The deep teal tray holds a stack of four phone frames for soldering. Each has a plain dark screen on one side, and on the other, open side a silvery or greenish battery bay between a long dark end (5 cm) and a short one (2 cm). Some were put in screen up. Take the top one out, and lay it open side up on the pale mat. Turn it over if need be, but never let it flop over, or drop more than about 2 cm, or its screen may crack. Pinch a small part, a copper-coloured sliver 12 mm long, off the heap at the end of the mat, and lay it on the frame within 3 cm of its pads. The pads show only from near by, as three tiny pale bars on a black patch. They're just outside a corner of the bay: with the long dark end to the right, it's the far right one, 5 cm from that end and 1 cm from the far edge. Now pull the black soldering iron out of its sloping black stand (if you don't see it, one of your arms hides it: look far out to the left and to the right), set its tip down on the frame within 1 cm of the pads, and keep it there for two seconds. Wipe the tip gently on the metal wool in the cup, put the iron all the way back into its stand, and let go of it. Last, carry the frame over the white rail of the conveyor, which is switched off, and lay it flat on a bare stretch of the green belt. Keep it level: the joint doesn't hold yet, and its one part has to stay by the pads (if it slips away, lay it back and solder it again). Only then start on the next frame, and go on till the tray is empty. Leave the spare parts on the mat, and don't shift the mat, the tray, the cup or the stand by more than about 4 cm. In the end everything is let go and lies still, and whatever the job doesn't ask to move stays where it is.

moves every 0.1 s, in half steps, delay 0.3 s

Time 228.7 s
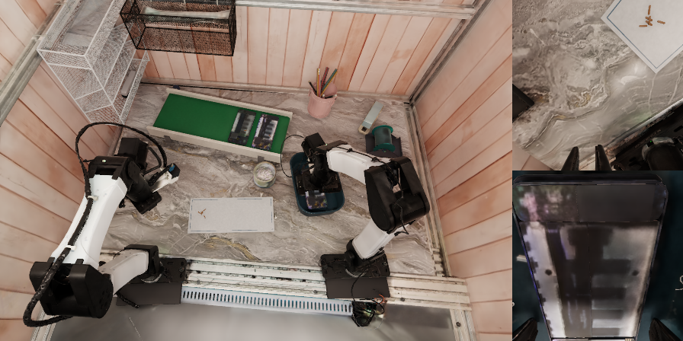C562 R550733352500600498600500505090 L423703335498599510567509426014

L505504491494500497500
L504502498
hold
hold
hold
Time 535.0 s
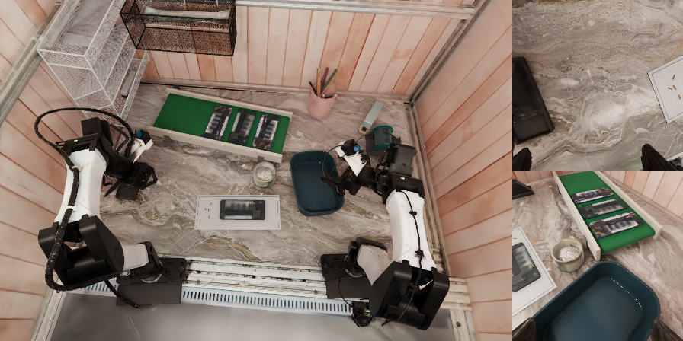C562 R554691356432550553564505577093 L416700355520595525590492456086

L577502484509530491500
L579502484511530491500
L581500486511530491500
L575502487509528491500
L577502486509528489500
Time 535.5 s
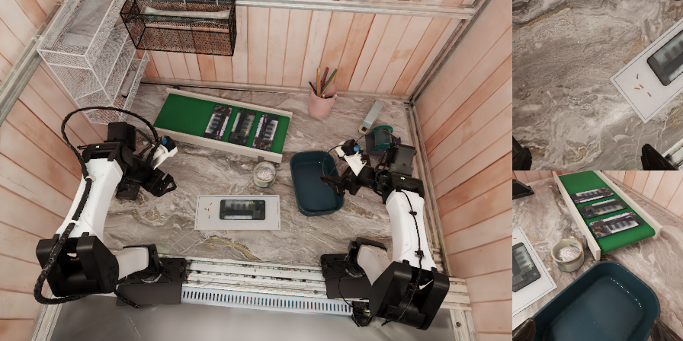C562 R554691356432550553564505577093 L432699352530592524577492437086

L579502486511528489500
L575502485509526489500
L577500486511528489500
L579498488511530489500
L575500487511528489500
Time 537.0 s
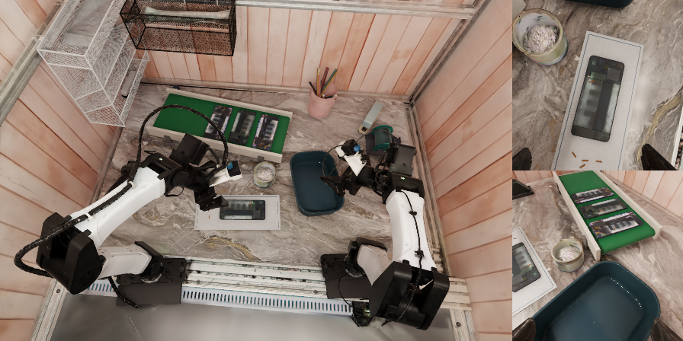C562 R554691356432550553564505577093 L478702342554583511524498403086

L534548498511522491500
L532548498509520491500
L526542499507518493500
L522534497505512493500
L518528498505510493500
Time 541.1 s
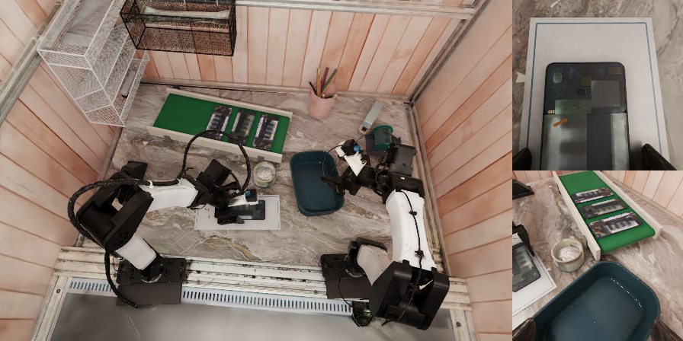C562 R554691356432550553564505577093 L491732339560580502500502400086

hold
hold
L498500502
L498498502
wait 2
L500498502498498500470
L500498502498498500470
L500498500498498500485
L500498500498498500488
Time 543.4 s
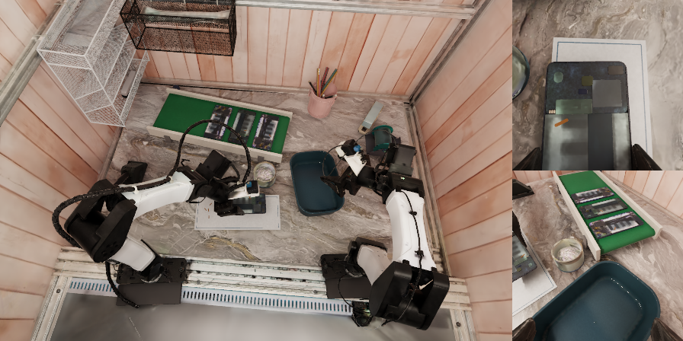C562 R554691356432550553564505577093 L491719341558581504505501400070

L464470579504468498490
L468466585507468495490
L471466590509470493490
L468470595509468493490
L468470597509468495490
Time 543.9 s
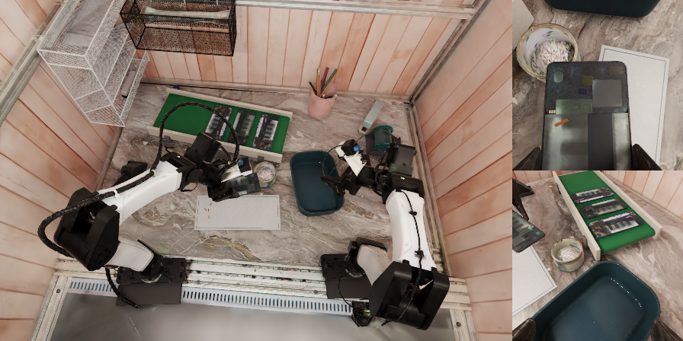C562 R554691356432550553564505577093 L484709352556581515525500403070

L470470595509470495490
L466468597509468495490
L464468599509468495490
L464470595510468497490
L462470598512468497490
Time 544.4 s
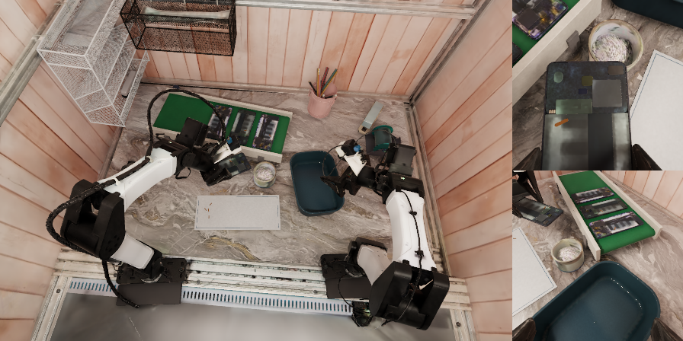C562 R554691356432550553564505577093 L476708368551582526546499411070

L460470598512466497490
L462470596512468497490
L458468600512466497490
L458466600512466499490
L458466596512468499490
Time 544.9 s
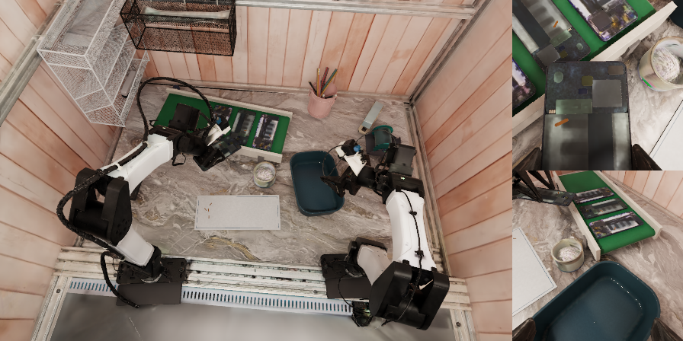C562 R554691356432550553564505577093 L468707383544583536565498424070

L456466598512468499490
L454468599512466499490
L456470596510468501490
L454470597510466501490
L450468599510466501490
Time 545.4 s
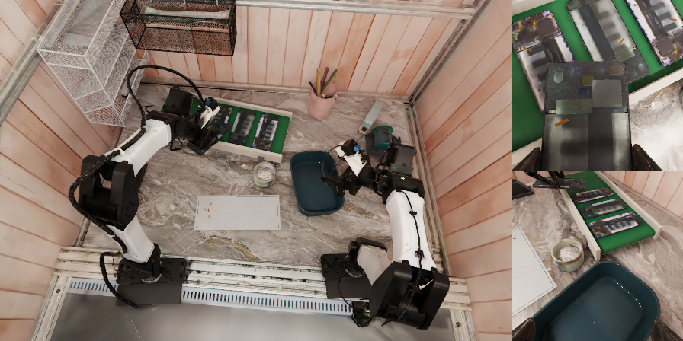C562 R554691356432550553564505577093 L459705398535583543580498439070

L451468593512466500490
L449468595512466500490
L449468595514468500490
L454466597514470500490
L461468575514476500490
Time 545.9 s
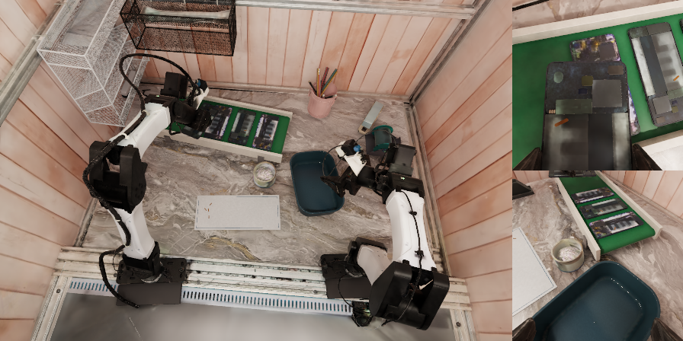C562 R554691356432550553564505577093 L451703413524584549591498458070

L467486559512482502490
L473500546512486502490
L477508545512490502490
L479500545514492502490
L481494543518494502490
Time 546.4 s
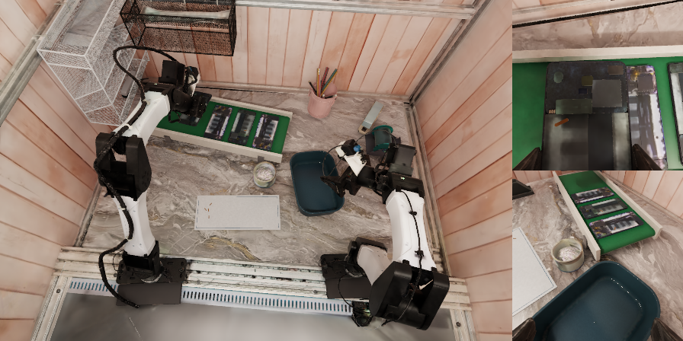C562 R554691356432550553564505577093 L445703424516584553596499473070

L485484542520496501490
L487484540522498501490
L488492534518498502490
L488500530516500502490
L487502528514500502490
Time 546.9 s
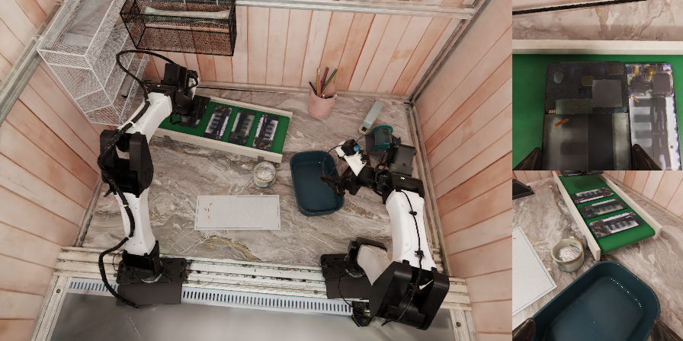C562 R554691356432550553564505577093 L444708425514585551597499476070

L488500530516500502490
L488496530516500502490
L488492530516500502490
L488486532516500502490
L488486532516500502490
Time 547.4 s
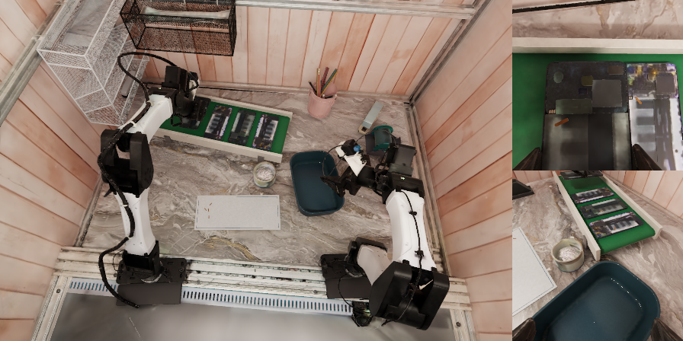C562 R554691356432550553564505577093 L444710425514585551597499476070

L488486530514500502490
L487488528514500502490
L493490521510500501490
L498492514508502501490
L501494508
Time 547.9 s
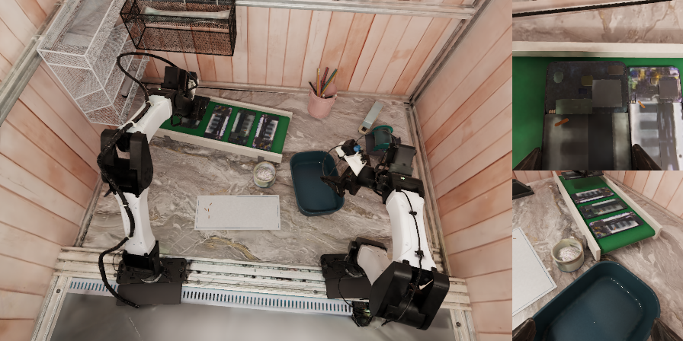C562 R554691356432550553564505577093 L443710427514583554597499477070

L502496504
hold
hold
hold
L502512502
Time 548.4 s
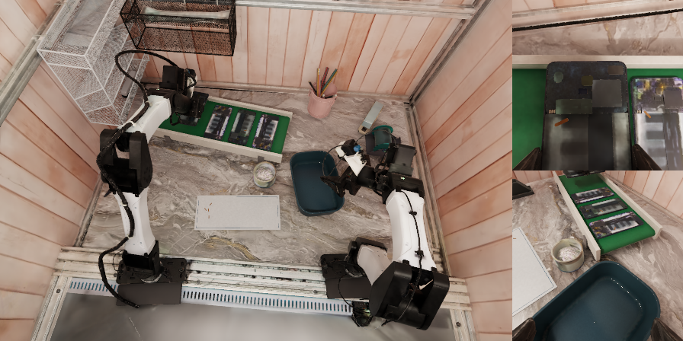C562 R554691356432550553564505577093 L442709429513581557597501477070

L502522504502502500490
L502536502
L502540500
L502528502
L502520504
L502512504
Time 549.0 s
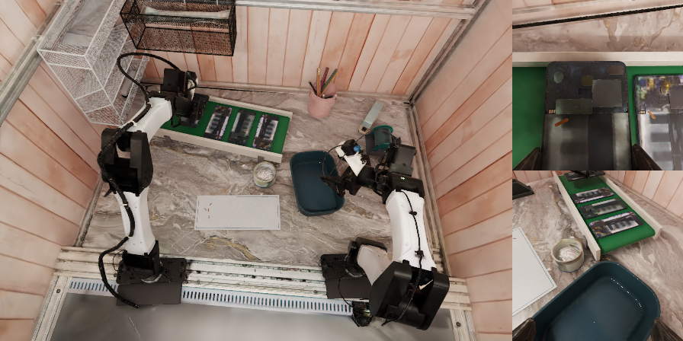C562 R554691356432550553564505577093 L442713429513581557597501476070

L502512504
L502512502
L502512502
L502516500
L502518498498502498490
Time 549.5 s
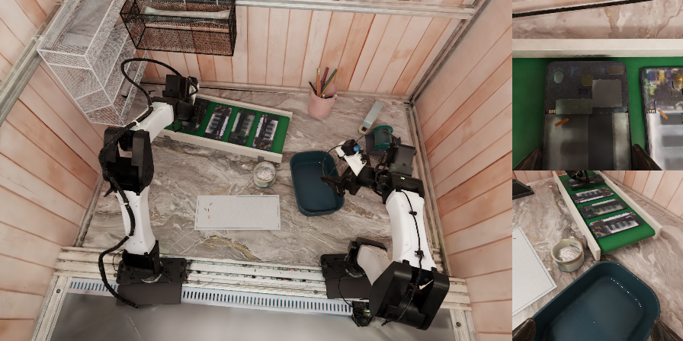C562 R554691356432550553564505577093 L442717429513581557597501476070

L502516498
L502510498
hold
hold
hold
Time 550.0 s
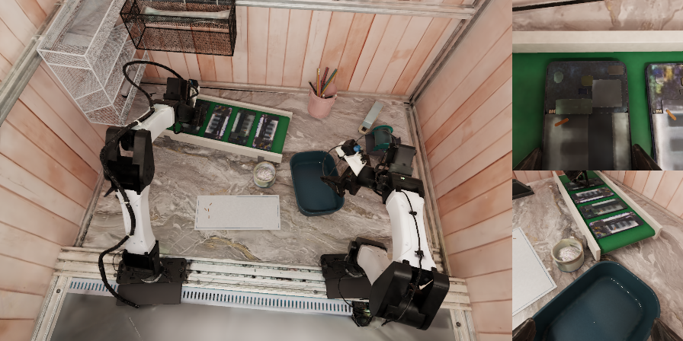C562 R554691356432550553564505577093 L442720429513581557597501476070

L502498498500500498517
L502498498500500498517
L502498498500500498513
L501504492
L499506488
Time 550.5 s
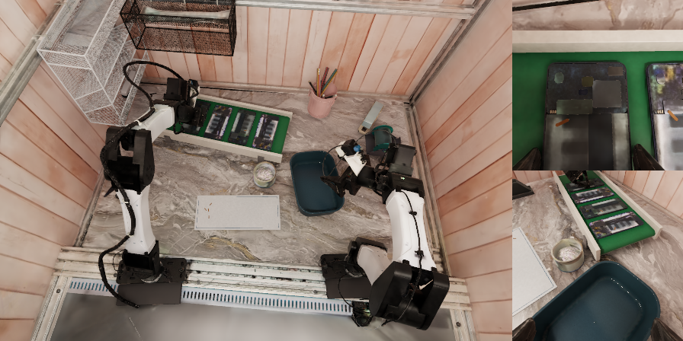C562 R554691356432550553564505577093 L442720429513581558597502476079

L499506488
L500484498500500500500
L501460508506500499500
L501444510508500499500
L501430510508500499500
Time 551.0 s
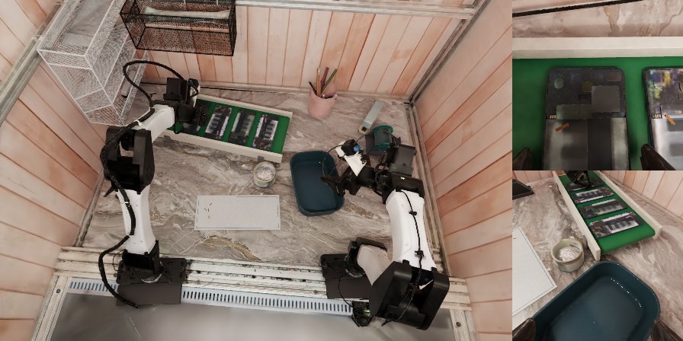C562 R554691356432550553564505577093 L442720430514580558597501475085

L499394504510500499500
L498366496510500499500
L487362459510500499500
L476372424508500499500
L479418430
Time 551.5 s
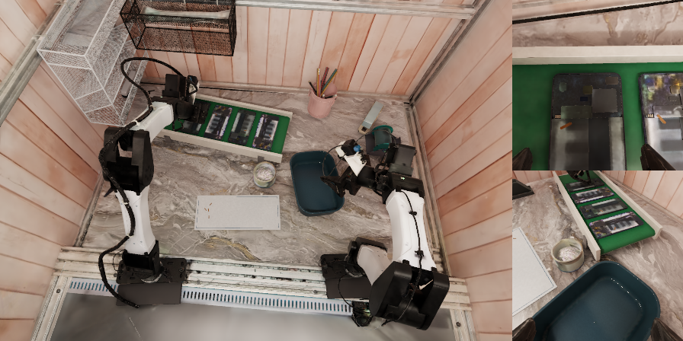C562 R554691356432550553564505577093 L442714430514579559597501475085

L488462455
L500500484
L502520488492502503500
L503518490492502503500
L503516492494502503500
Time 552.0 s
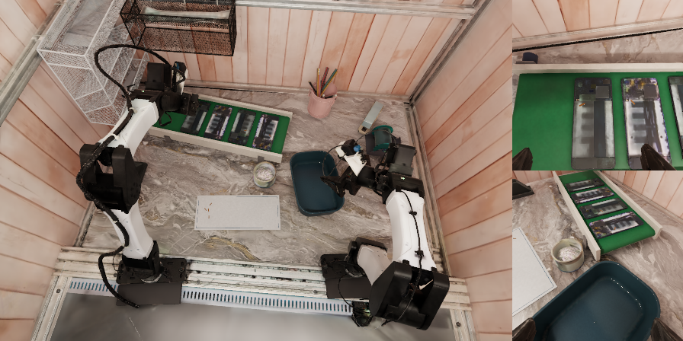C562 R554691356432550553564505577093 L439693422515574565597501476085

L503512496
L502510498
L502508500
L500508500
L500506500
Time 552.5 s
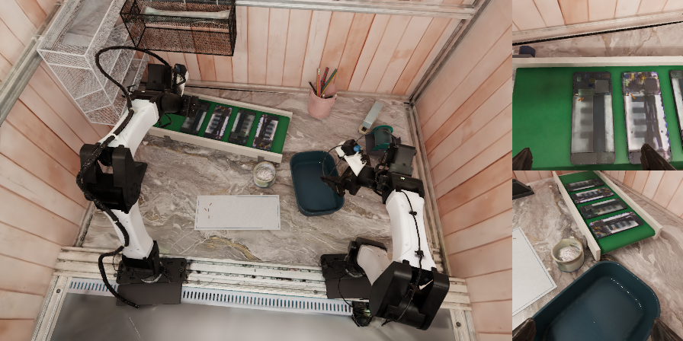C562 R554691356432550553564505577093 L439694421515576563597501476085

L500506500
L500506500
L498504500
hold
hold
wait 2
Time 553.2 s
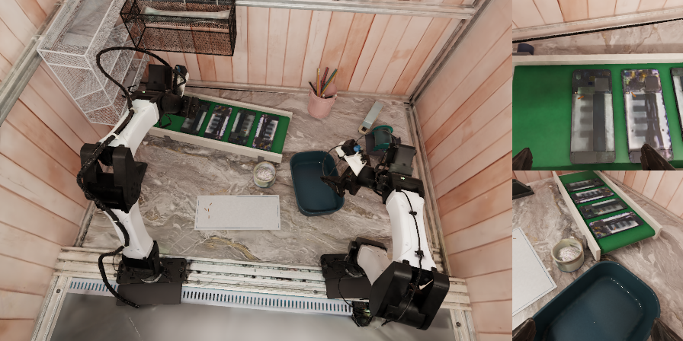C562 R554691356432550553564505577093 L439695421514577562597502476085

hold
hold
hold
hold
hold
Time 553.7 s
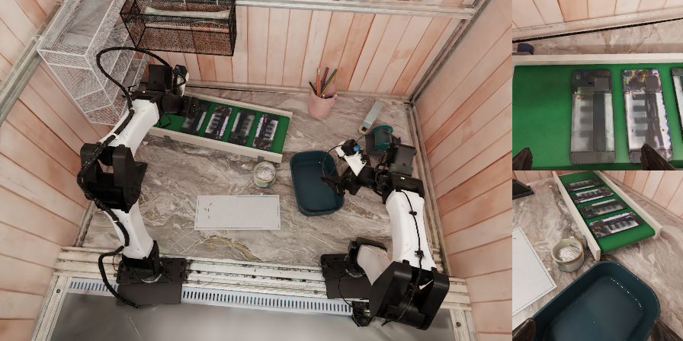C562 R554691356432550553564505577093 L439695421514577562597502476085

hold
hold
hold
hold
hold
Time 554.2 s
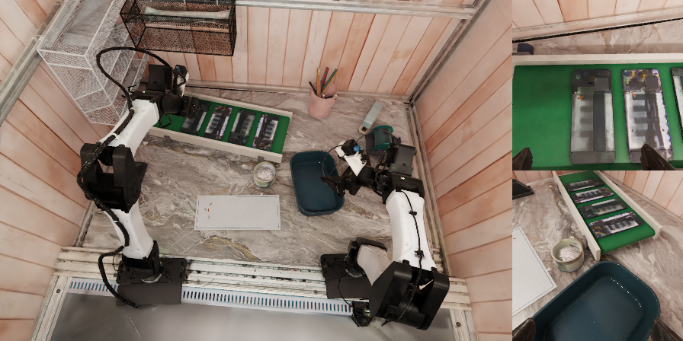C562 R554691356432550553564505577093 L439695421514577562597502476085

done
